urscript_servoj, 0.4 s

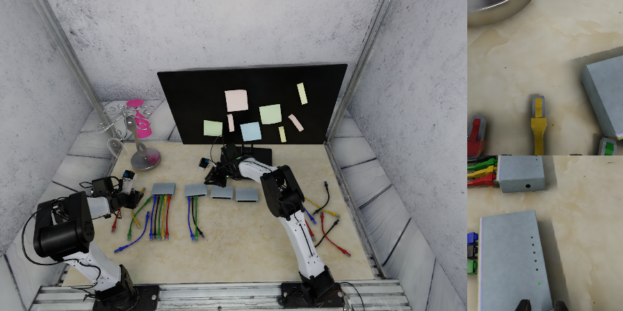R joints 30 139 105 -23 -41 -43, 445 67 53, 6 78 -62, 100 -8 -1, 14. L joints 20 99 41 9 25 25, 390 375 38, 70 -19 -69, -26 -97 0, 35. Camera -146 -47 877, 67 -1 -74, -1 -100 -1
servoj([0.5170, 2.4192, 1.8369, -0.3997, -0.7228, -0.7561]) # right
rq_move(213) # right
servoj([0.3490, 1.7330, 0.7118, 0.1497, 0.4308, 0.4398]) # left
rq_move(153) # left

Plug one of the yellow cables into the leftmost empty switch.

rq_move(214) # right
servoj([0.3503, 1.8062, 0.6837, 0.2705, 0.4287, 0.4256]) # left
rq_move(151) # left
